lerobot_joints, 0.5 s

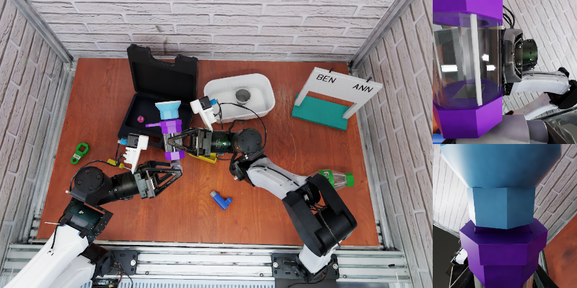R joints 35 109 58 73 -56 80, 303 79 283, -5 98 20, 44 20 -87, 46. L joints -22 55 27 24 48 -60, 227 70 271, 32 -95 -5, -42 -19 89, 70. Camera 67 -30 911, 34 0 -94, 2 -100 1
{"right_j1.pos": 35.4, "right_j2.pos": 109.4, "right_j3.pos": 58.3, "right_j4.pos": 72.7, "right_j5.pos": -55.8, "right_j6.pos": 80.5, "right_grip.pos": 52, "left_j1.pos": -22.4, "left_j2.pos": 54.5, "left_j3.pos": 27.1, "left_j4.pos": 23.9, "left_j5.pos": 47.7, "left_j6.pos": -59.7, "left_grip.pos": 79}

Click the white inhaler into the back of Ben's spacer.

{"right_j1.pos": 35.3, "right_j2.pos": 109.8, "right_j3.pos": 58.9, "right_j4.pos": 72.6, "right_j5.pos": -57.1, "right_j6.pos": 80.8, "right_grip.pos": 1, "left_j1.pos": -21.7, "left_j2.pos": 55.5, "left_j3.pos": 28.5, "left_j4.pos": 24.0, "left_j5.pos": 47.1, "left_j6.pos": -59.2, "left_grip.pos": 33}
